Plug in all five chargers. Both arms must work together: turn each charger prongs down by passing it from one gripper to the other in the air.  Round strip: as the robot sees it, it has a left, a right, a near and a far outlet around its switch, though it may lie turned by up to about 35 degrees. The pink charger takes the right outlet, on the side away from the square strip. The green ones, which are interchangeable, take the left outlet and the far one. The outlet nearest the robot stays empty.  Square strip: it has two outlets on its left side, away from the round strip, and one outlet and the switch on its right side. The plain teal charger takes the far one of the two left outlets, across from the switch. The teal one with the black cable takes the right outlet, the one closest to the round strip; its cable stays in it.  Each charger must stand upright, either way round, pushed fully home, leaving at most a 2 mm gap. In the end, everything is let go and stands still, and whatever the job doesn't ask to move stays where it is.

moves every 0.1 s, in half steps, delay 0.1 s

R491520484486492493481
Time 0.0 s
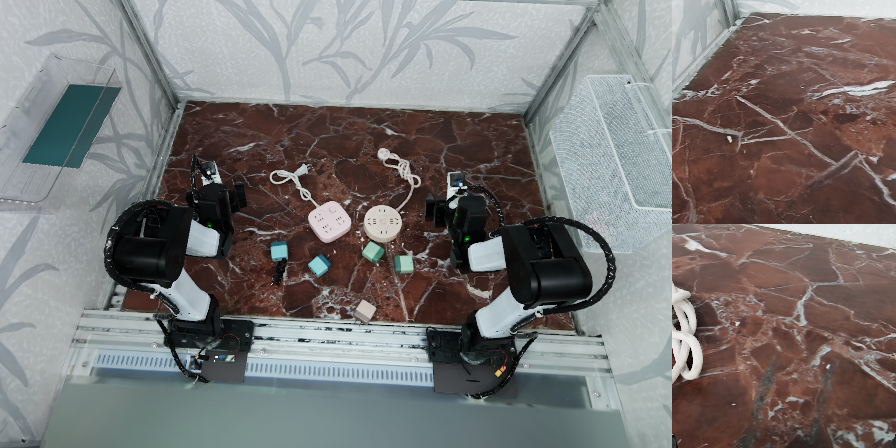C561 R579712392503540592599487502094 L423711397470539587595509529095

R480542467469482485481
R458538449459464473490
R439522438452450466500
R411496433454432461500
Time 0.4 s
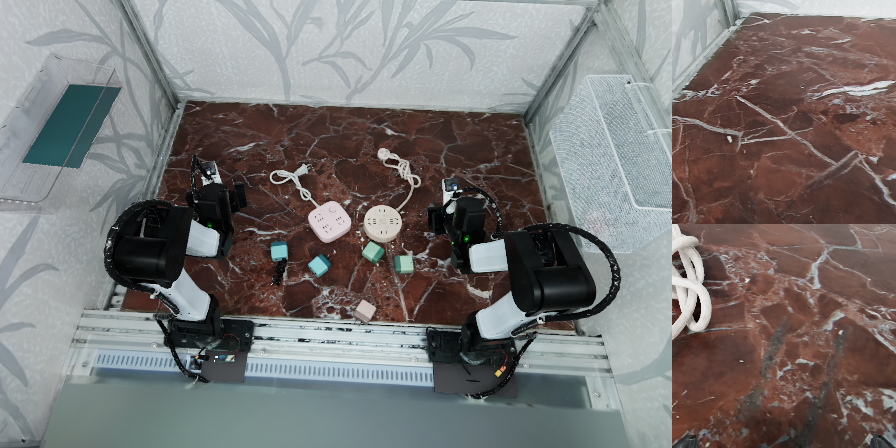C561 R577717387500552585597480512076 L423711397470539587595509529095

R399482431454420456500
R393482424455412454500
R395486419455410454500
R396494415456408457500
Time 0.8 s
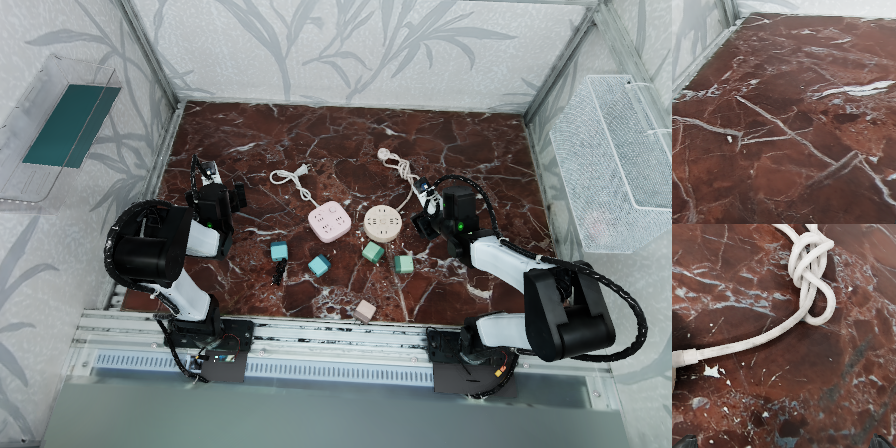C561 R561710380483567572580467550076 L423711397470539587595509529095

R398494415458406458500
R400496416461404461500
R401502414462402463500
R402510410461402467500
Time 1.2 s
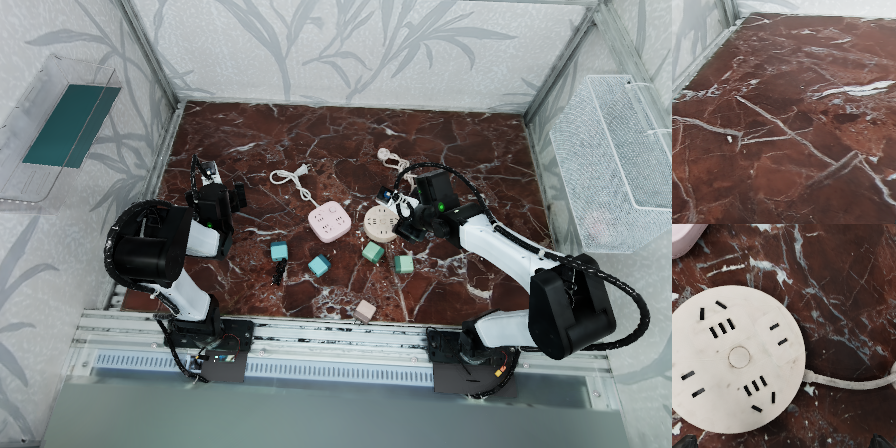C561 R543706372470582549541465584076 L423711397470539587595509529095

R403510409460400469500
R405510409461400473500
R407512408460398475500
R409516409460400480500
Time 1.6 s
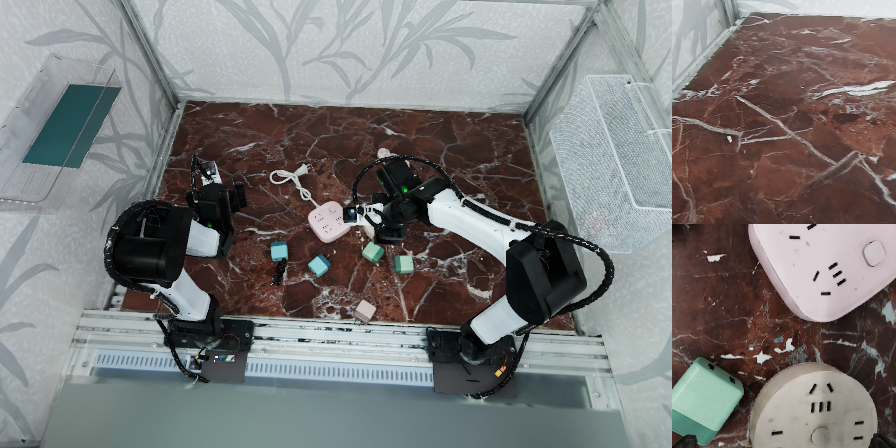C561 R523707363467593516485478596076 L423711397470539587595509529095

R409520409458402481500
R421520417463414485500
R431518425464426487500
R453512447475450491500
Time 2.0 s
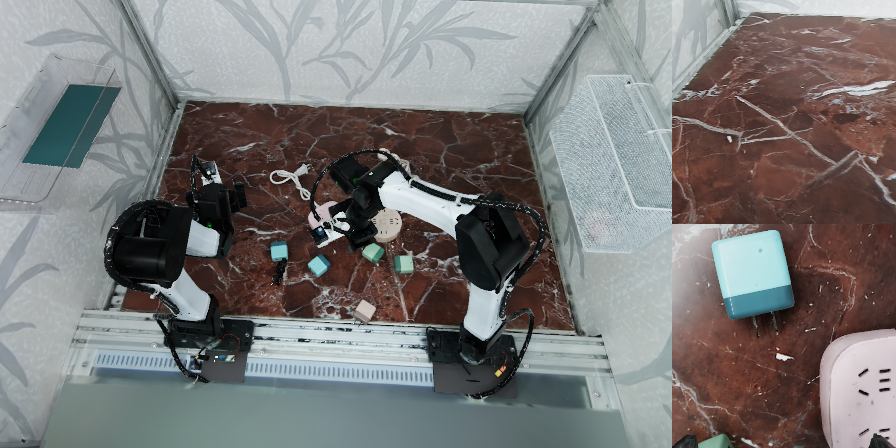C561 R507711357472596493447491584076 L423711397470539587595509529095

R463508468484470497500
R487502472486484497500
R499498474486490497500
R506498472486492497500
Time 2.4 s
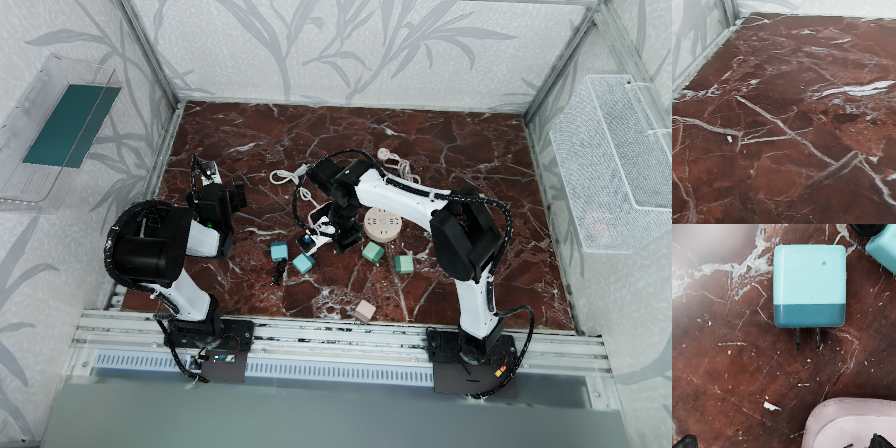C561 R500713356475596486435494575076 L423711397470539587595509529095

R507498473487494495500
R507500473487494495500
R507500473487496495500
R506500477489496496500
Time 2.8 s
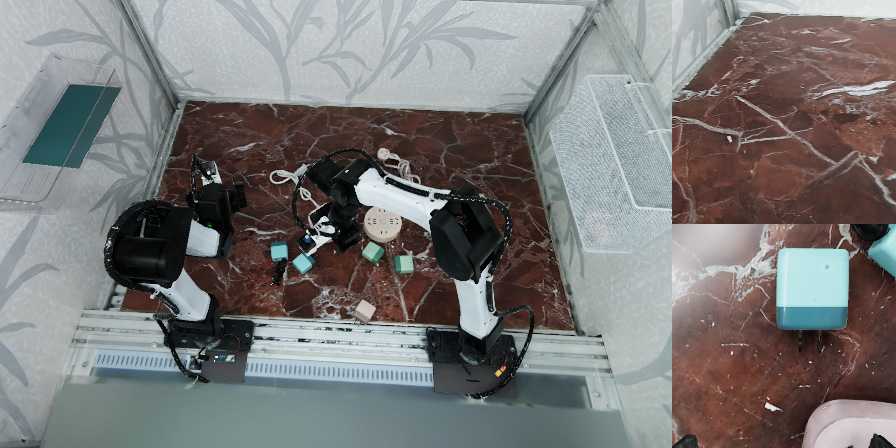C561 R500713355476596484434495575076 L423711397470539587595509529095

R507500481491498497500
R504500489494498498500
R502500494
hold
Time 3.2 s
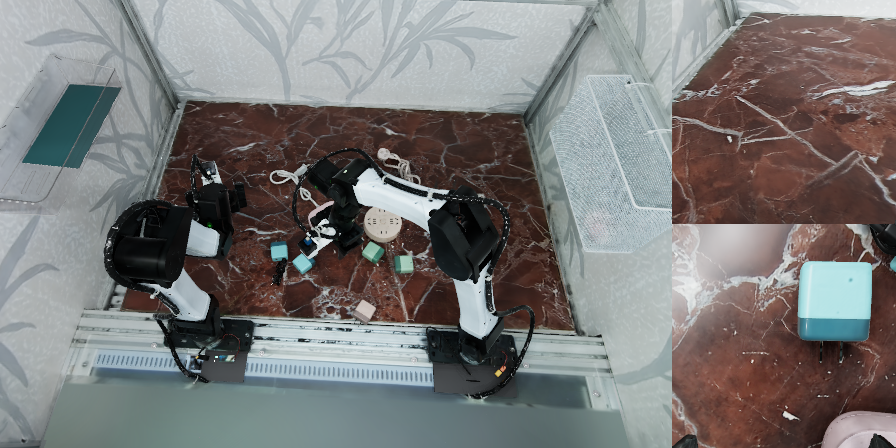C561 R501713352477595480432499574076 L423711397470539587595509529095

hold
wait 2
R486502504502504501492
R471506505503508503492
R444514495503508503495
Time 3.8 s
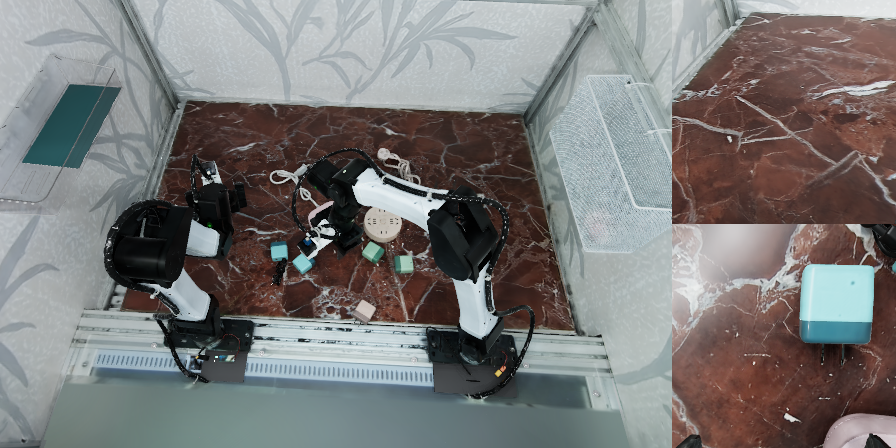C561 R499713352477595480432499574069 L423711397470539587595509529095

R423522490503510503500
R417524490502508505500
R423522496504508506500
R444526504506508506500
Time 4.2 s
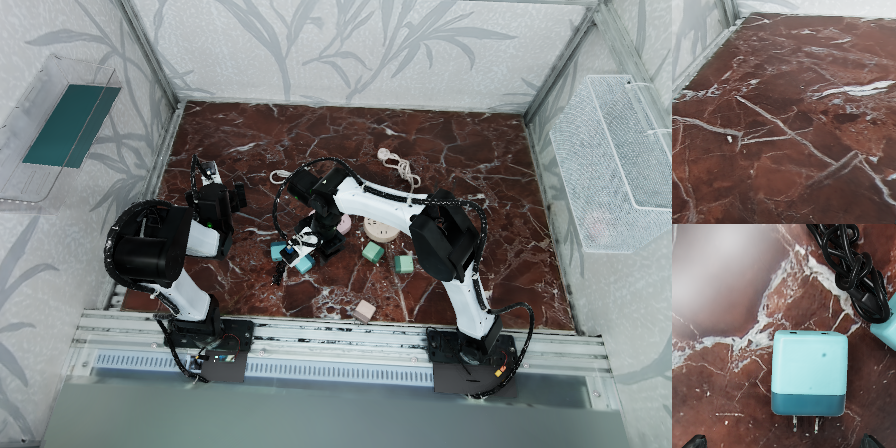C561 R489716348477595479432499573068 L423711397470539587595509529095

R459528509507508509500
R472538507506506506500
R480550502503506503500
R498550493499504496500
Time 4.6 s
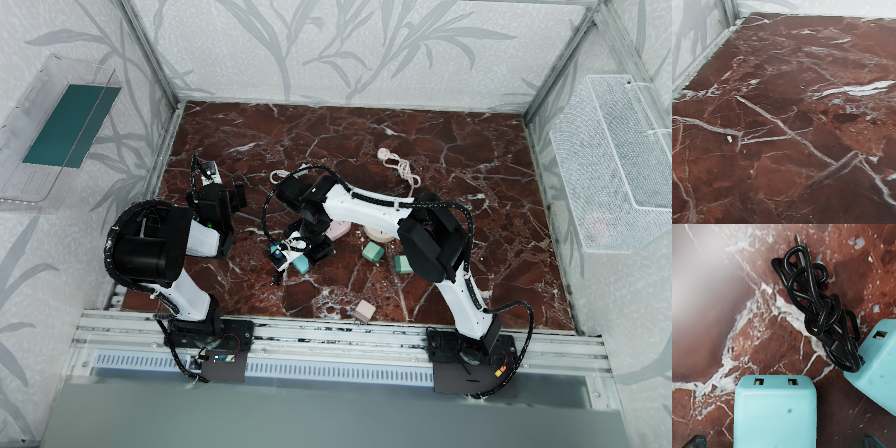C561 R483720348474595481432496574068 L423711397470539587595509529095

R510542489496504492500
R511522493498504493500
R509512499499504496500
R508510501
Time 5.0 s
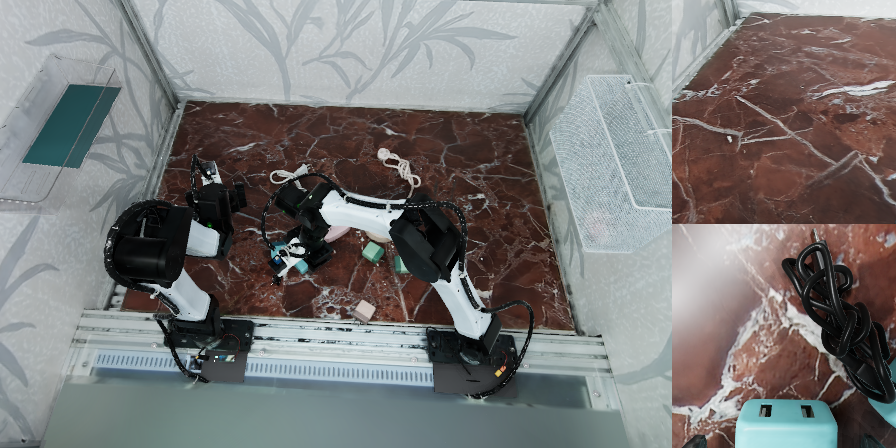C561 R483725346476595480432498573068 L423711397470539587595509529095

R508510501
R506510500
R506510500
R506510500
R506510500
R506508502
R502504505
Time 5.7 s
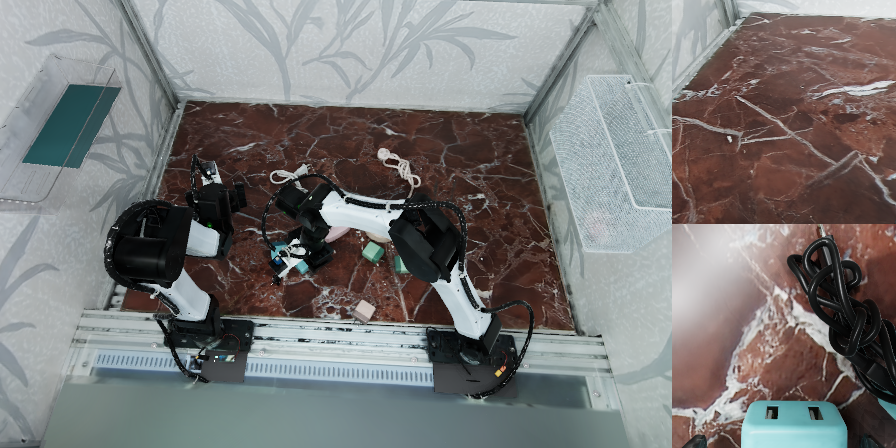C561 R484726346477595479433500574068 L423711397470539587595509529095

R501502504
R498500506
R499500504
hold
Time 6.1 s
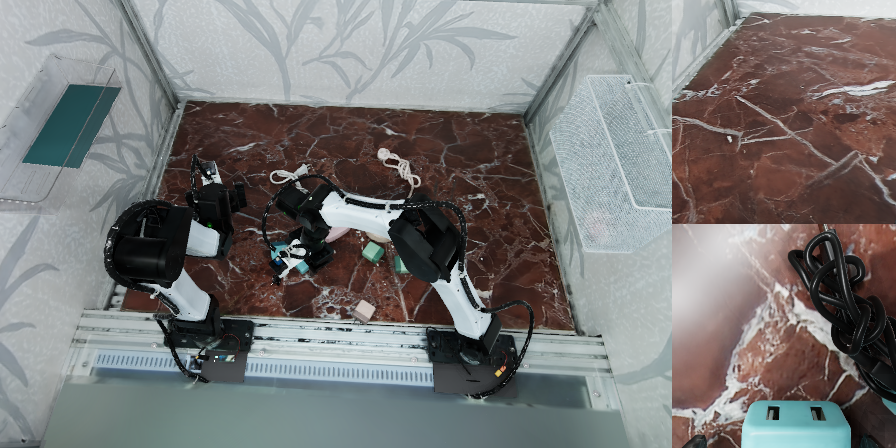C561 R484726346477595480433500574068 L423711397470539587595509529095

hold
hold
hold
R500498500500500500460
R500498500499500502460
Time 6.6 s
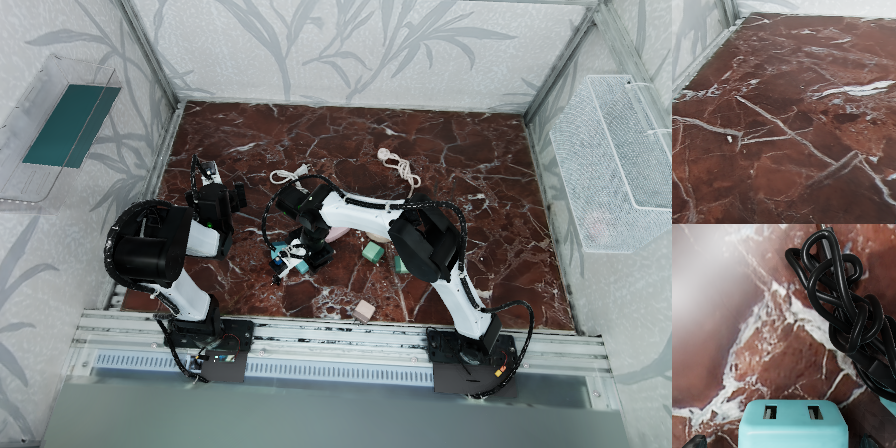C561 R484726346477595480433500574049 L423711397470539587595509529095

R500498500499500502460
R500498500500500500461
R500498500500500500461
R500500500500500500461
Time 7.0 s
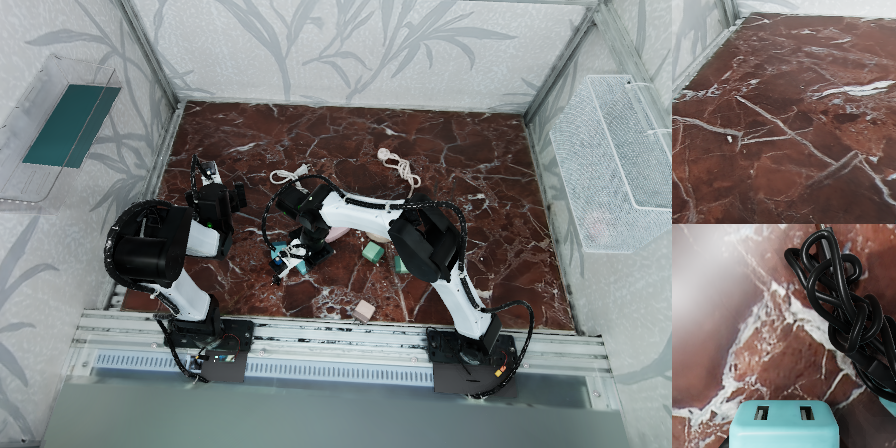C561 R484726346477595480433499574040 L423711397470539587595509529095

R508488496499500497490 L520518486487510493467
R514476490496500494490 L538538471473520486467
R513446498497508503490 L573530449463534472482
R513412507498514512490 L600514431459546460500
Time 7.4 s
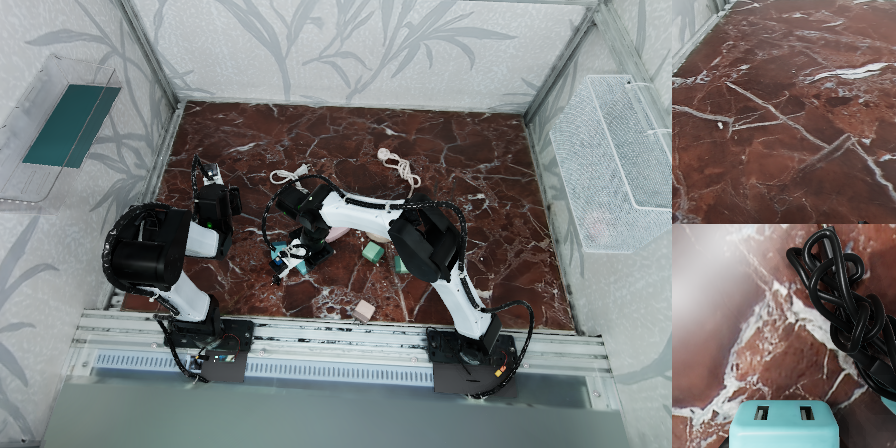C561 R484726346478595480433500575040 L425714395475545586597508524062

R508384539507528541490 L635486416457558447500
R503364571515540565490 L659472403452566438500
R515358596517552584490 L671454405447568435500
R516358612518558593490 L672436408445568432500
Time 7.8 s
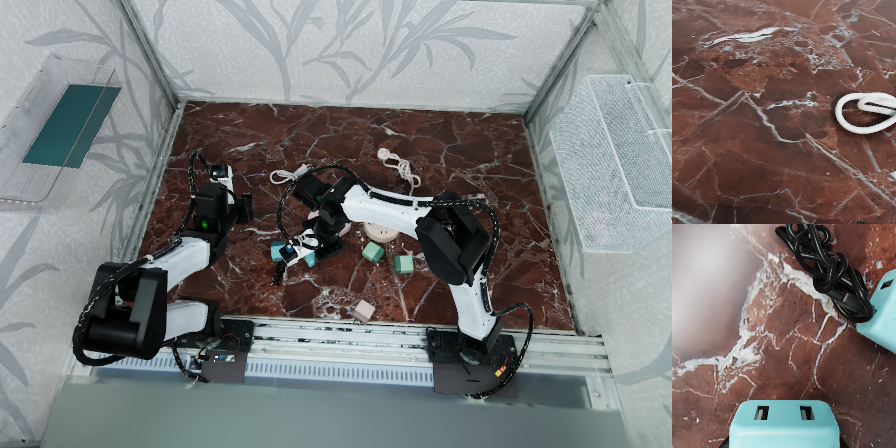C561 R492714352459591488450488586040 L446705384516559579598483493062

R506360615518558600490 L667430410442566435500
R493352616519556604490 L662426408440564436500
R468350616521548603490 L642430421447554445500
R454348613524544600490 L624434436453546454500
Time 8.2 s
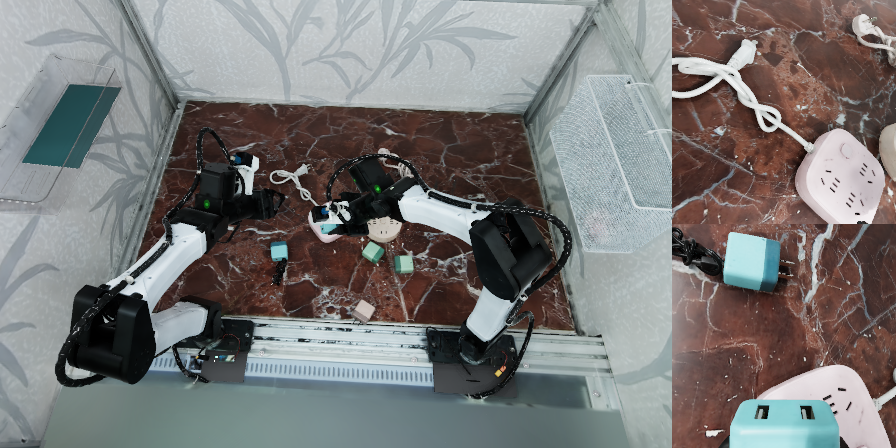C561 R500704368429569513491472596040 L470692375556563554582451471062

R442366594523532585490 L589448459471532469500
R443384573522520569490 L559454483486522480500
R454418545516508546490 L532466492496514488500
R471458522508502526490 L521472495499508491500
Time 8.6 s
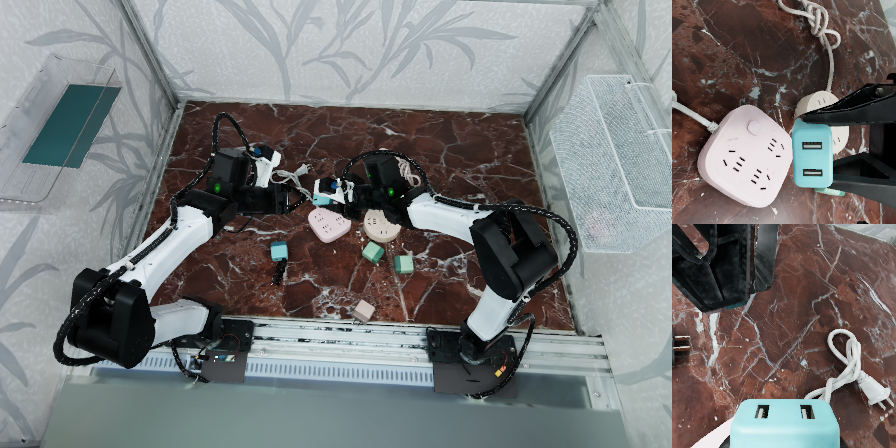C561 R494695378416546528513468594040 L480688372568561540573440468062

R482468509507498515490 L515478493498506493500
R485464505508496513490 L513480494498506493500
R487462506511496512490 L513478494500506494500
R487462506511496512490 L512478496500506494500
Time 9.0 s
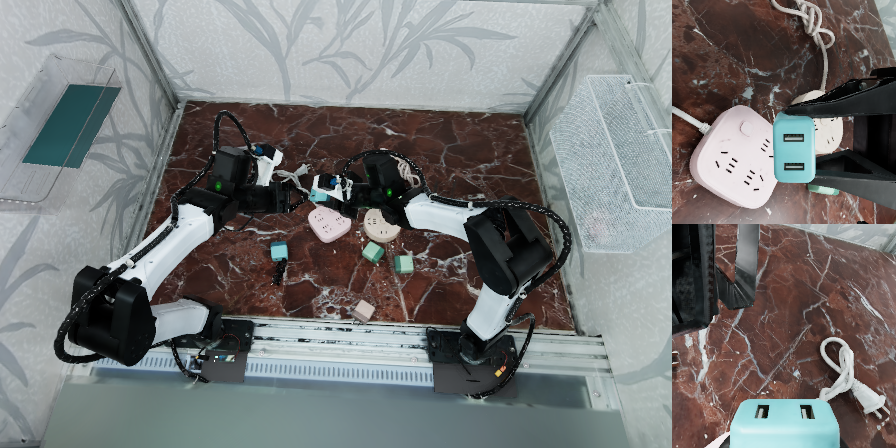C561 R493695380415544529516469594040 L481687372569561539572439468062

R487462508511496512490 L510482497499504496500
R487462508511496512490 L507488498
R487464506511498512490 L503496497
R489470507509498510490
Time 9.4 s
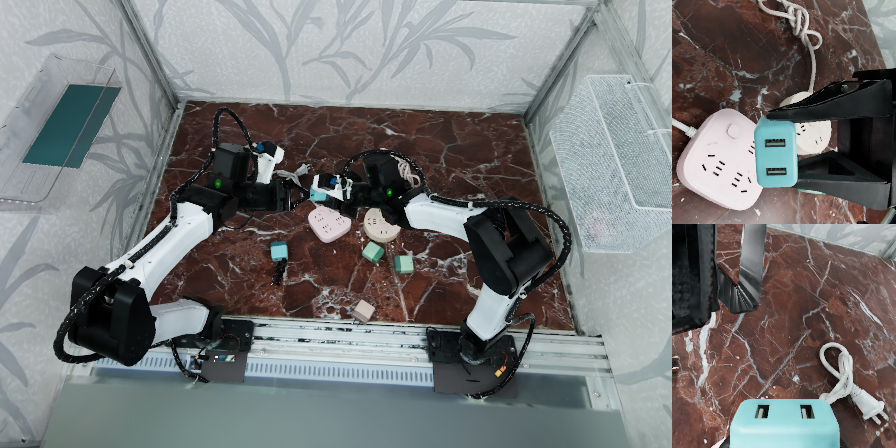C561 R493694380414542529516469594040 L482684372571559538570437466062

R494476506506500506490
R496484505
R497490503
R499490504
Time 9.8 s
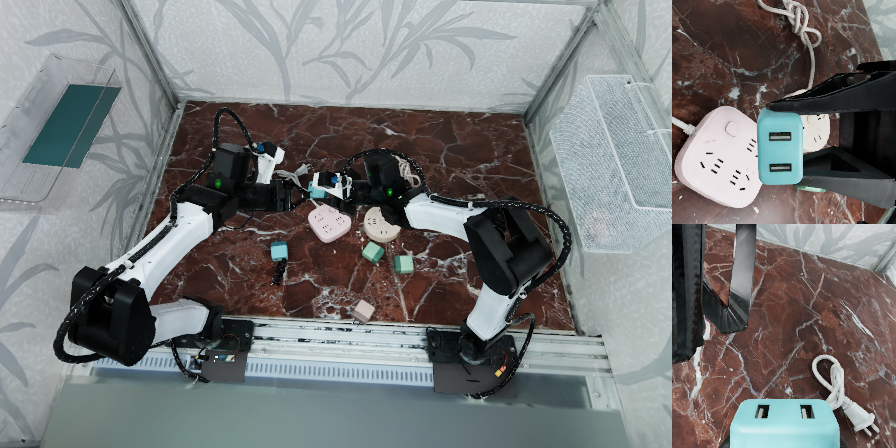C561 R492692380412539529516467593040 L482684372571559537570437467062

R499492504
R499492504
R499494502
hold
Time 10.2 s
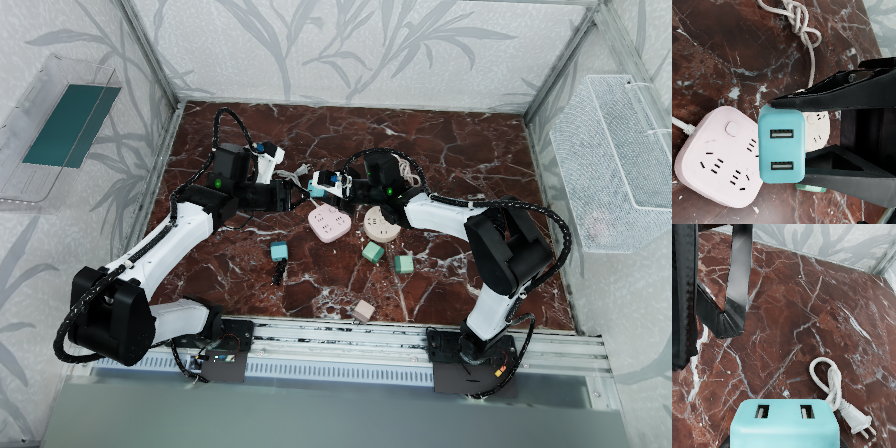C561 R491691381412538529517466593040 L482684372571559537570437467062

hold
hold
L509494518505498498500
L515490535510498495500
L532498554511498493500
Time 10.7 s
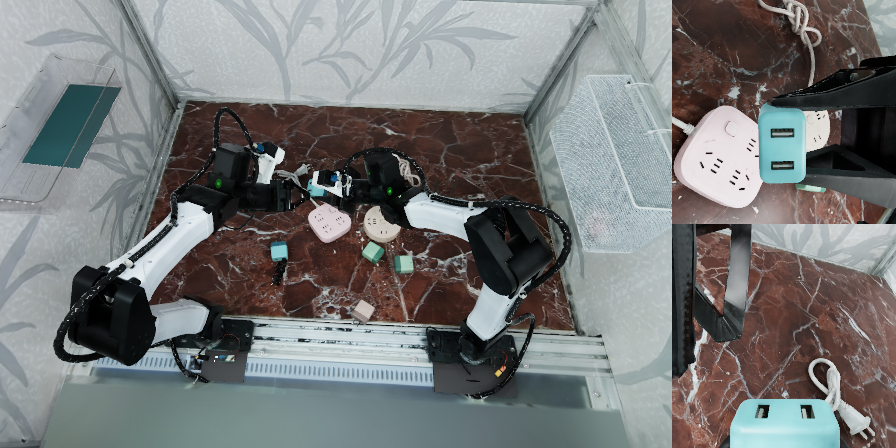C561 R491691381412538530517466593040 L483685372572559537570437467062

L543504566511498493500
L546512556510498497500
L542514544507496498500
L524508523506496500482
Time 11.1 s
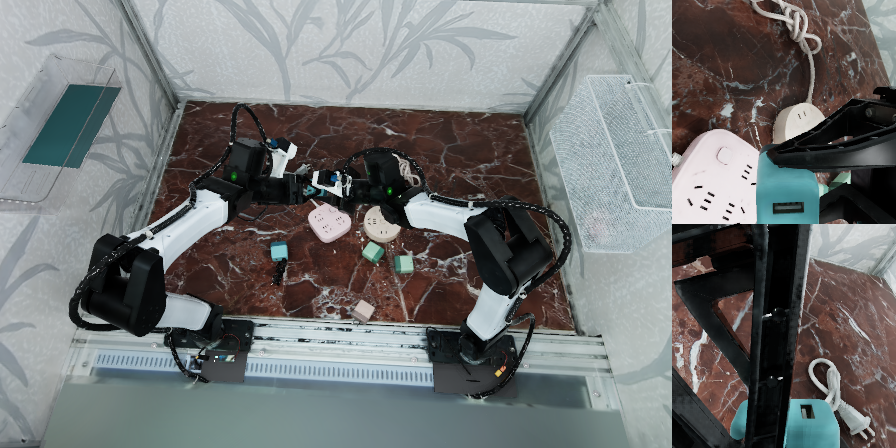C561 R491691381412538530517466593040 L490690378573559534568435466062

L511504512504498501482
L499498510504496501490
L496498511
L497498509
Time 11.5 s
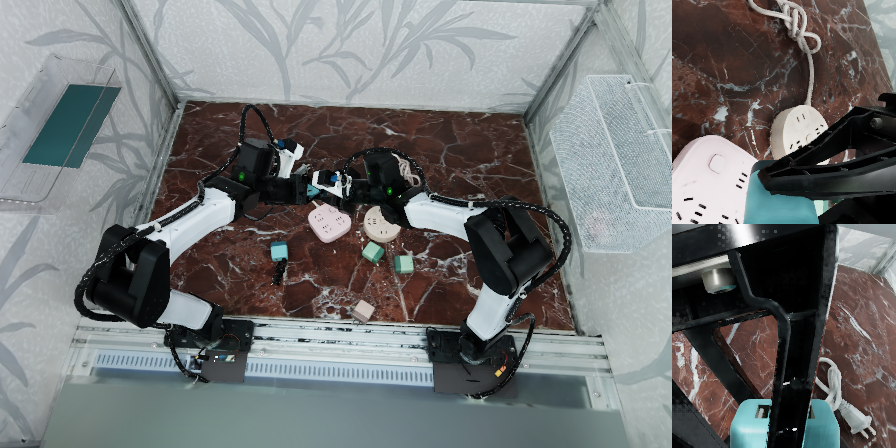C561 R491691381412538530517467593040 L492690379573559534568435466044

L496498511
L497500509
L497498509
L497500509
L499498508
L500498506
L501498504
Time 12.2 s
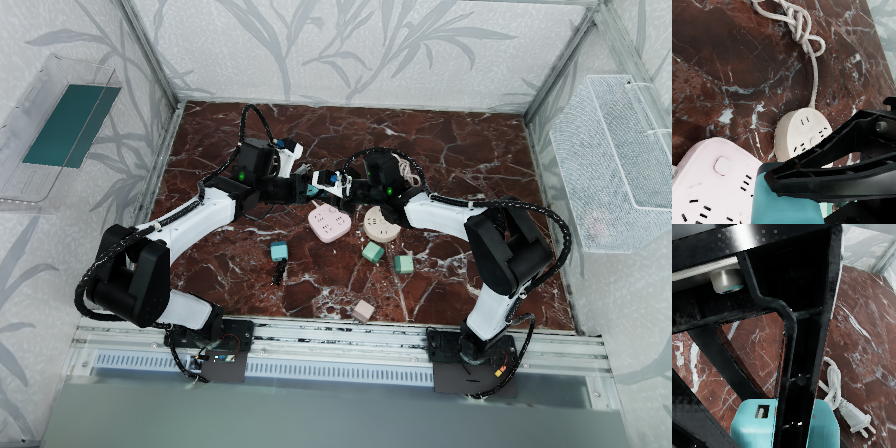C561 R492691381413538530517466593040 L492691380572560536569436467044

L501498503
hold
hold
hold
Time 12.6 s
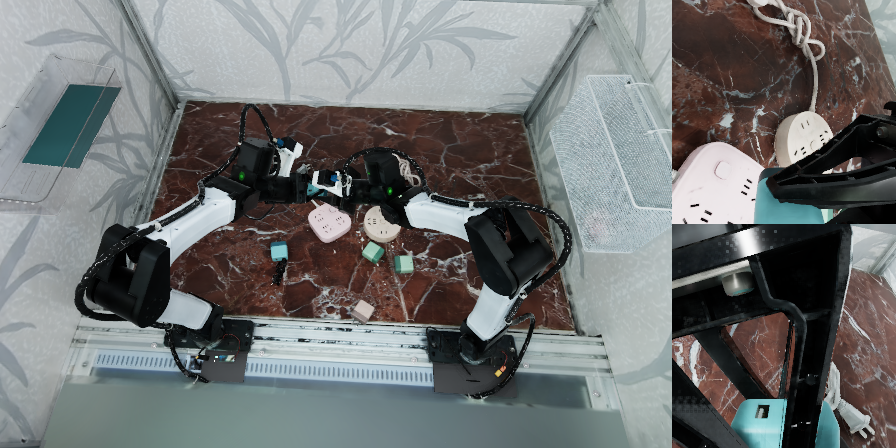C561 R492691381413538530517466593040 L492690380572559536569436466044

hold
L501500498500500500460
L500500500500500500460
L498500499500500500474
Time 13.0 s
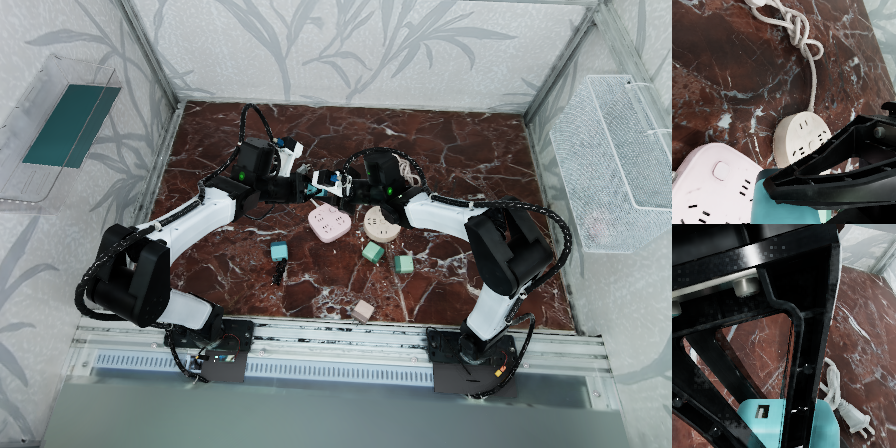C561 R492691381413538530517466593040 L492690380572559536569436466026

L498502499500500500474
L498502499500500500474
R504504495498498499525
R508508488497496497525
R533506480496496494522 L493510495498500506490
R558504474494496492500 L489520490496502511490
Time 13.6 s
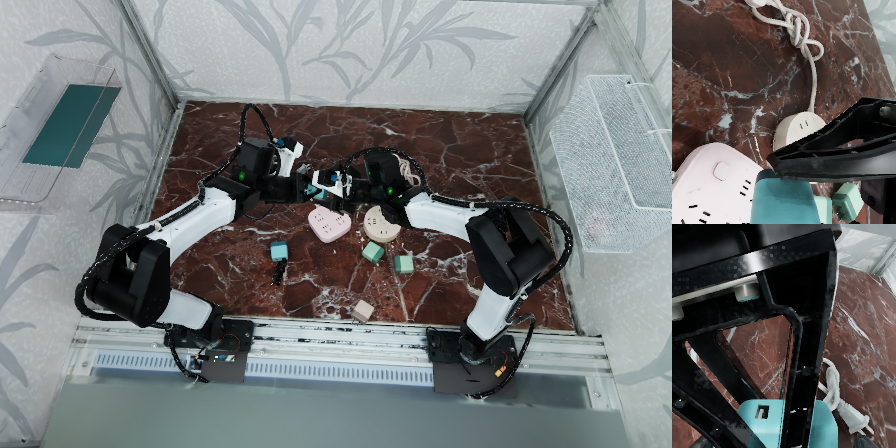C561 R492690381413538530517466593063 L492690380572559536569436466026

R576514470500502481500 L482530485496508524490
R591530471504508470500 L479538480497514537490
R584550466513514450500 L476538477504528556490
R583566468522518431500 L475540470507540570490
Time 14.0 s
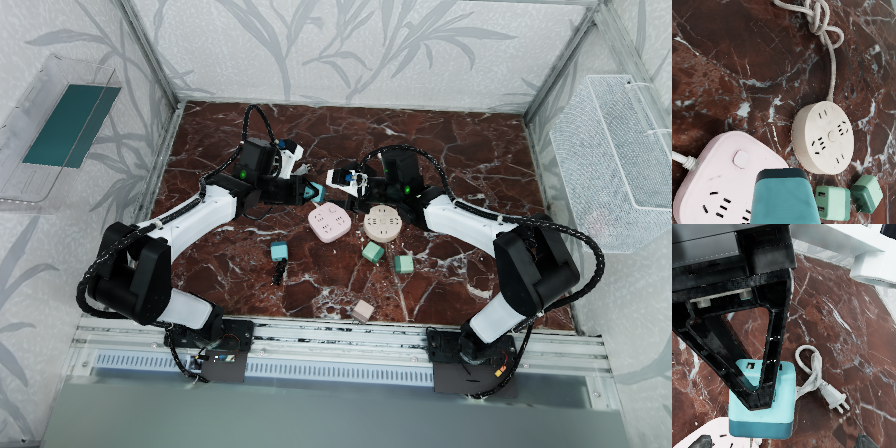C561 R503683377417542536518459589063 L490694379565568534576446464026

R586568467533520412500 L471538467508556581490
R590570460540518399500 L466542465505564589490
R593564459544516393500 L468540465501570587490
R598558462545514389500 L468538465498572584490
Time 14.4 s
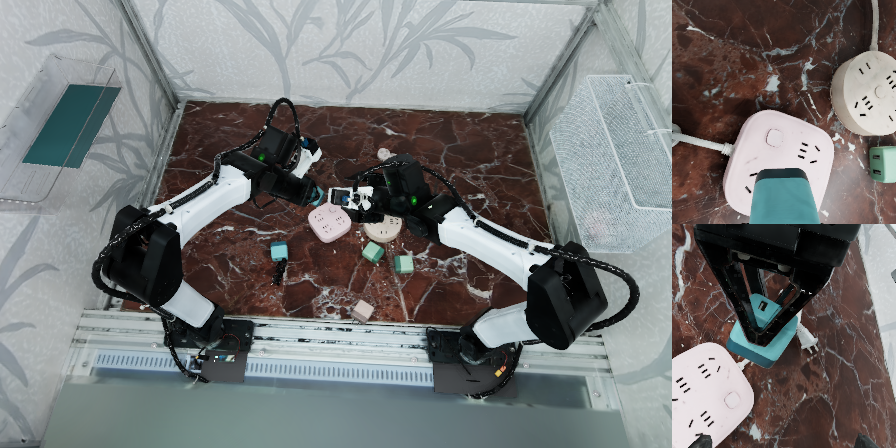C561 R510683372435556552508438578063 L490695379547584526578474443026

R595554466545512389500 L473532469496564571490
R592548469547510391500 L477526475495554557490
R580540471543506401500 L488524481495536539490
R573536475540504410500 L498524487496522524490
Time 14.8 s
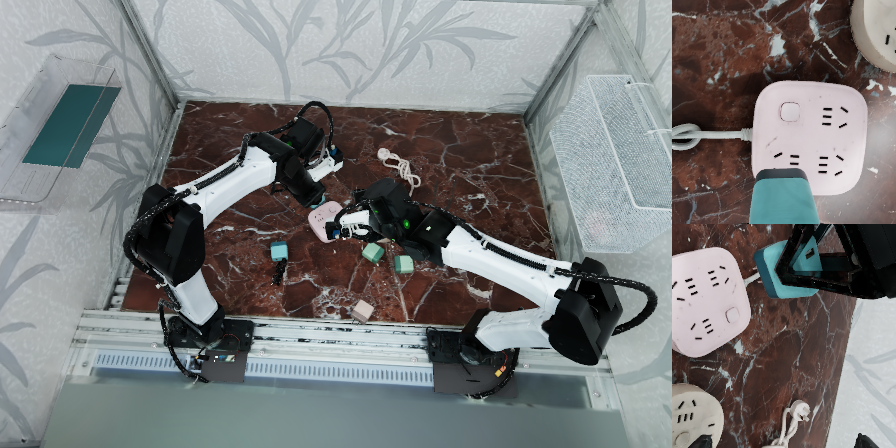C561 R517683365463563568478422559063 L491698379526595518563497422026

R555534481528504432500 L503526486498512512490
R543532487520504448500 L507524487498508506490
R530532494510502465500 L502522484496506505490
R521534495504502478500 L492528476493506508490
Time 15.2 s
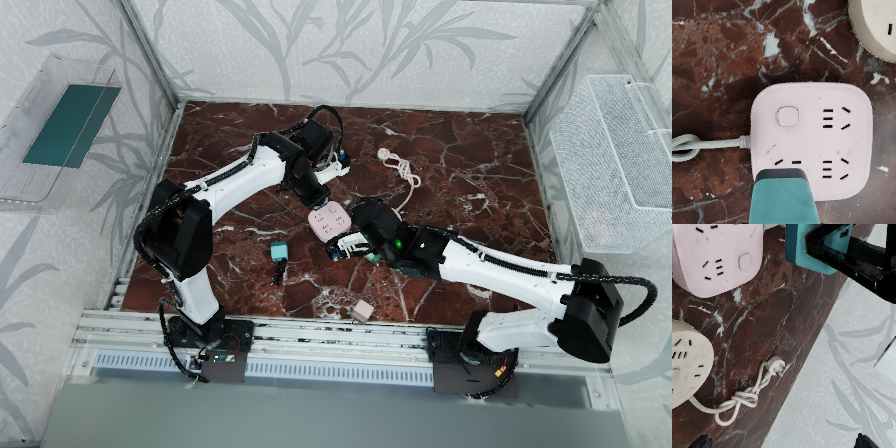C561 R520683361477559578458422547063 L493700379524596518558501418026

R518536496500502483500 L486530474490504509490
R518536496497500484500 L484528473490504509490
R518536498497500484500 L486522478490504509490
R516536497497500484500 L486520478491504507490
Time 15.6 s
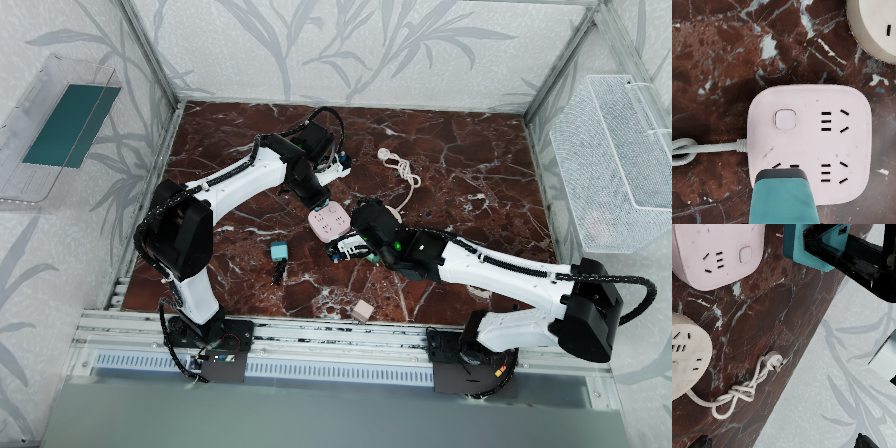C561 R520683361479558579457422546063 L493701379524596518557501418026

R516536497497502484500 L486520478491504507490
R516536497497502484500 L486520478491504507490
R516532497498502487500 L488518479491502507490
R511524498498500489500 L490514481494502506490
R506518500499500491500 L492510487494502504490
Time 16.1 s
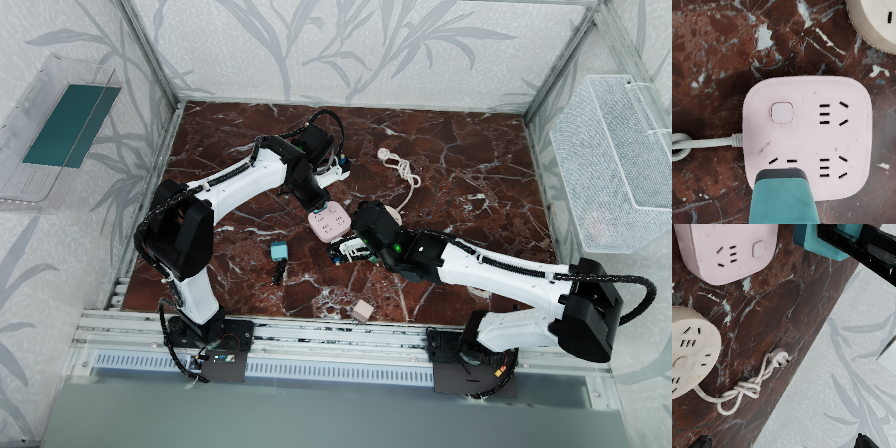C561 R522686361481559578454424546063 L492703378522596516556500417026

R502508501 L494506492
R502504501
hold
hold
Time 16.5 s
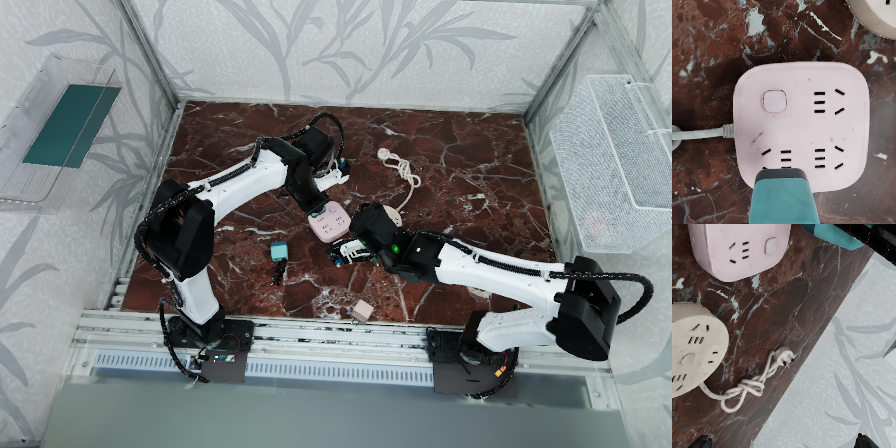C561 R523688361483560578452426546063 L491704376521597513556500417026

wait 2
L503502503
L505506504
L511514504502498501490
L515520505
L516520508504496499490
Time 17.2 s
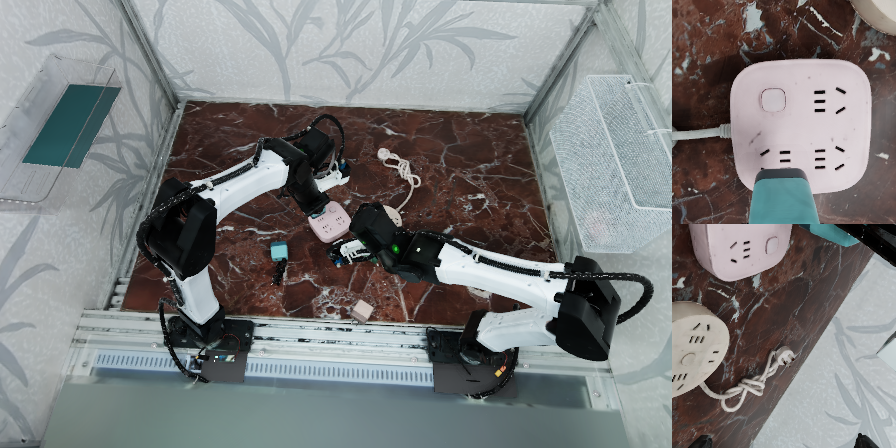C561 R523688361483560578452426546063 L492706376519597512555500417026

L514516509504496499490
L509508510504494499490
L507502509505494498490
L506500508505494498490
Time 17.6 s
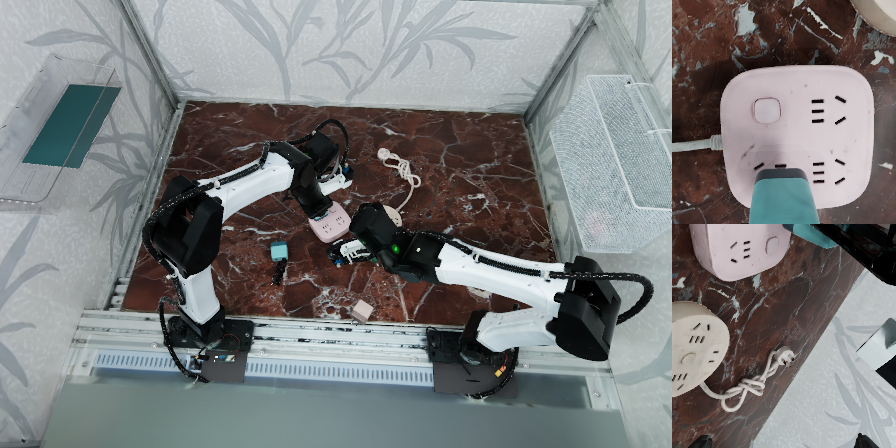C561 R523688361483560578452426546063 L493708376519597513555500416026

L506500508505496498490
L504498506503496497490
L506498506503496497490
L505498504
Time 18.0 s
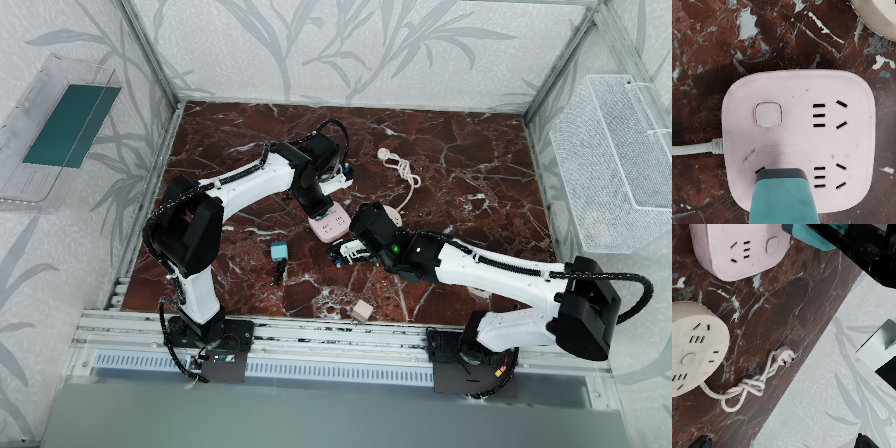C561 R523688361483560578452426546063 L494708376519597513556500417026

L503498503
hold
hold
hold
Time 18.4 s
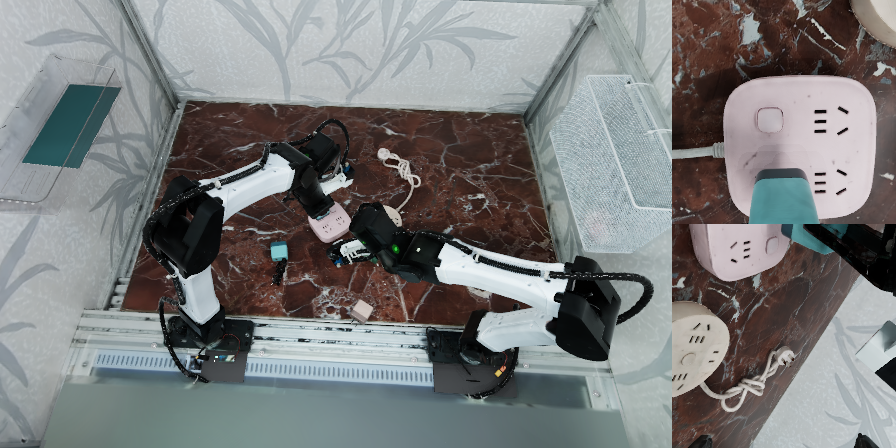C561 R523688361483560578452426546063 L494708377520597514556501417026

hold
L498500499
L499502497499500502490
L499506497
L498506499497500503490
L499510497
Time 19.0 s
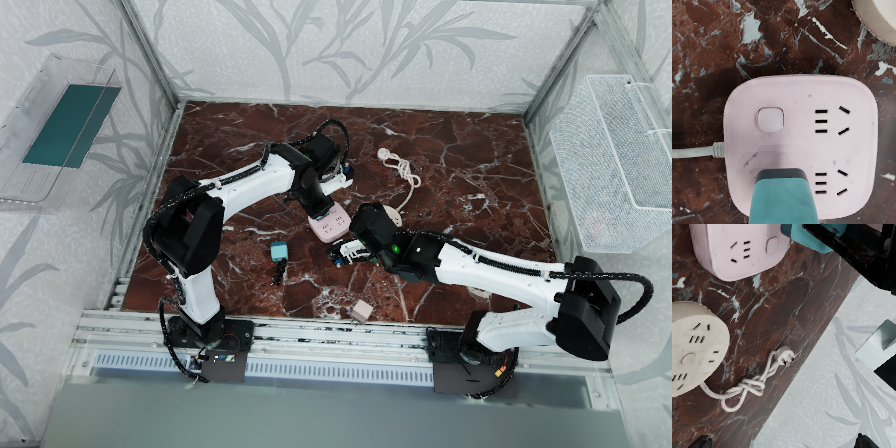C561 R523688361483560578451426546063 L494709376519597514557501418026

L499512497
L499516497
L499518497494500504490
L499524497494500506490
L497526497494500506490
L496524494494500504490
L494524494494500504490
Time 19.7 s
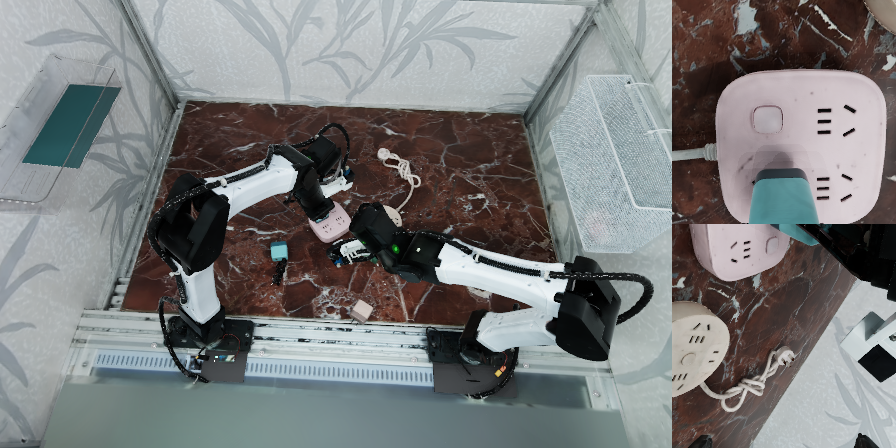C561 R523688361483560578451426546063 L494711376517598512557500418026

L493528491494500504490
L491530488494500506490
L489528488494500506490
L486532485492500506490
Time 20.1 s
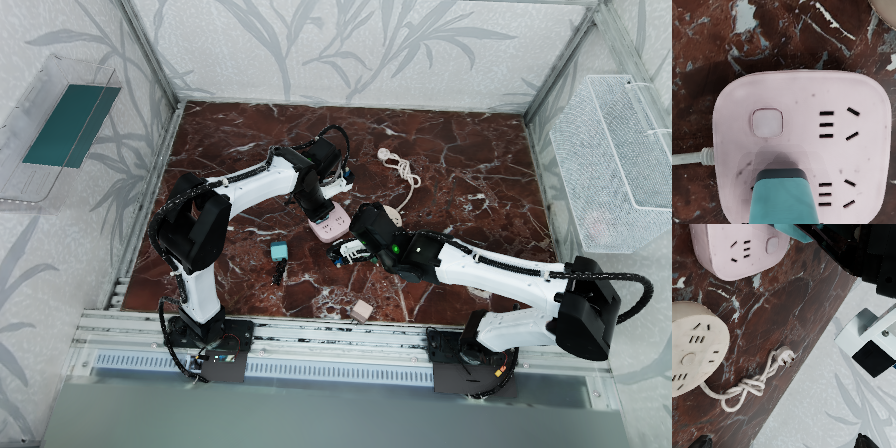C561 R523688361483560578451426546063 L494713376517598512557500418026

L484538479491500507490
L483544477488500509490
L479550476488500511490
L481542476488500509490
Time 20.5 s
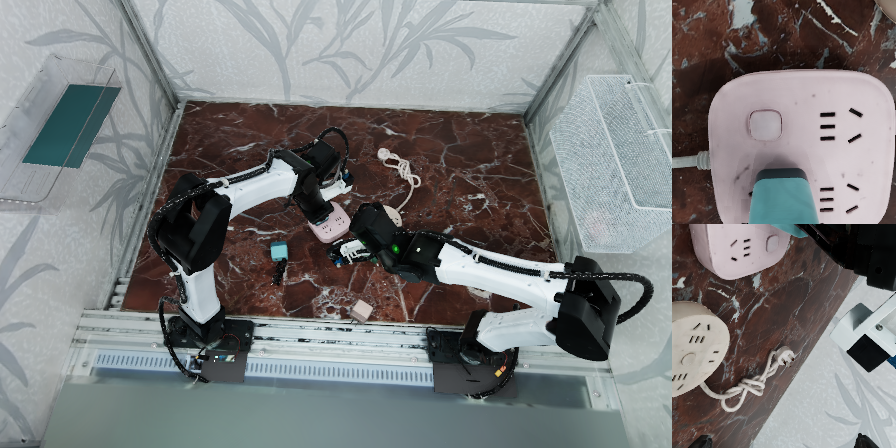C561 R523688361483560578451426546063 L493714376518598513557500418026

L478548473486500510490
L476554471485500514490
L473562467482500515490
L470568464479500516490
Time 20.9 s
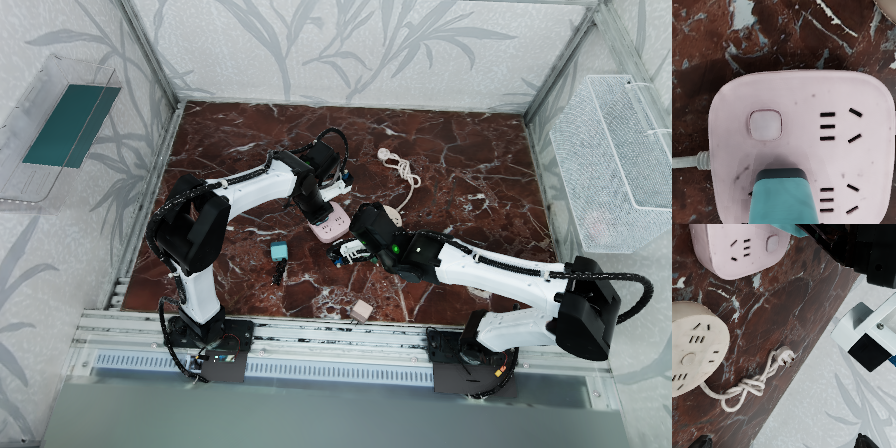C561 R523688361483560578451426546063 L493714376518597513557501418026

L470568464479500516490
L500500500500500500490
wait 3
R513498492496500494500 L497502497497500501514
R527496484492502487500 L494502494497500503510
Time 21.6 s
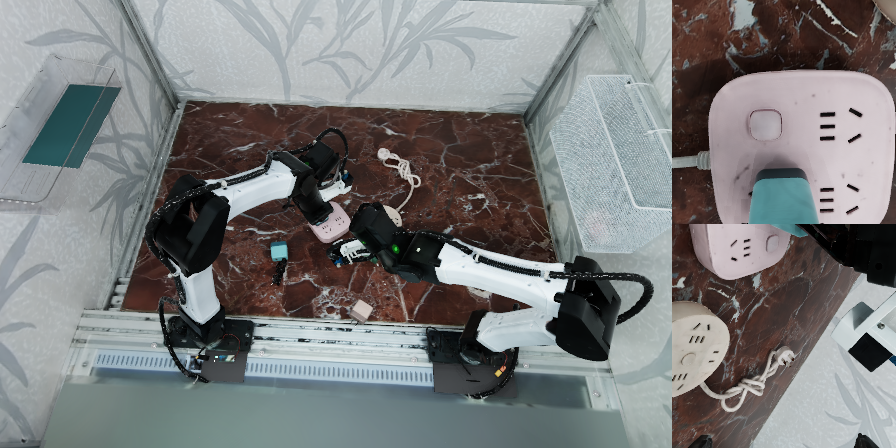C561 R523688361483560578451426547063 L493714376519597514557501418026

R536462477491502484500 L489500488494500504509
R539426473493502485500 L487496483491500507500
R538372471496504492500 L484482479491500507500
R543346468498504493500 L484464479491500507500
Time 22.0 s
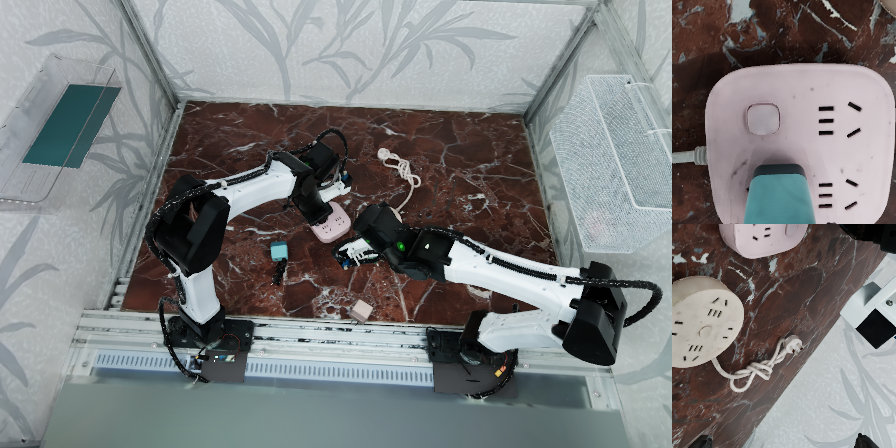C561 R527681357487564576447431549063 L492715374517598512557500418036

R543344468498504493500 L495436485494508504500
R540354470498504493500 L507412492497516501500
R532388475498504493500 L529424491503538499524
R521414484498504495500 L541446485503556499524
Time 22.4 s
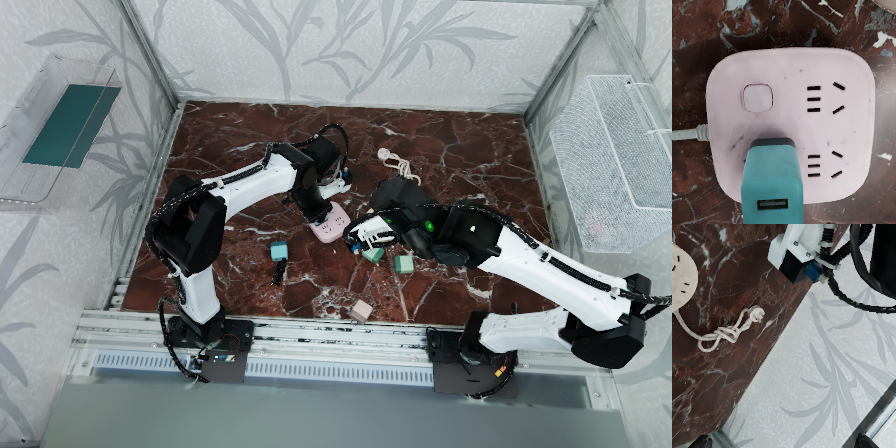C561 R530652353483561578450427547063 L493708374515598509555500416041

R506456496499504497500 L556482467500580500513
R492476504500502500500 L570506459497594501500
R492492504 L577526449495606502500
R490492505 L579534443493610502500
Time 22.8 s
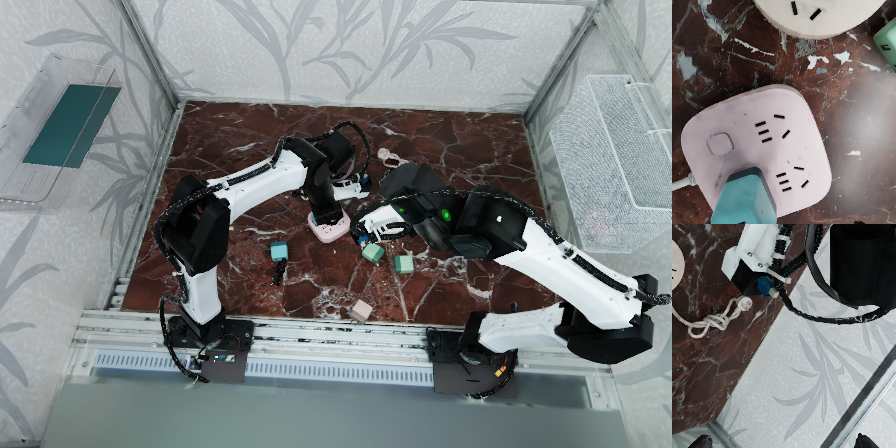C561 R531643352482561578451426547063 L502705371518598506522502403059

R492494504 L579530439494610498500
R492492504 L577526438493608495500
R492494504 L567522443494594494500
R492492504 L558520448494582494500
